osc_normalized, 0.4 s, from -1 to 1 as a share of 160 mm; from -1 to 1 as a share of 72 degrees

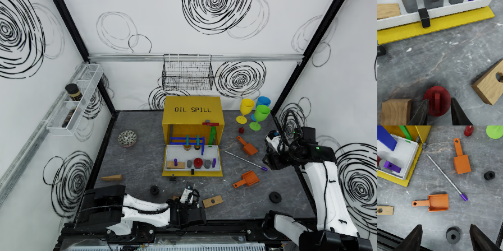R 244 -312 229, 43 16 -89, 35 -94 0, 63. L 123 48 48, 62 -23 -75, -31 -95 4, 28. Camera -119 63 901, 64 -2 -77, -1 -100 1

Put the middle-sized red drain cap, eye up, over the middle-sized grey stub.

[0.000, 0.000, 0.000, 0.000, 0.000, 0.000, -0.41, 0.019, 0.027, -0.039, 0.020, 0.001, 0.011, 0.38]
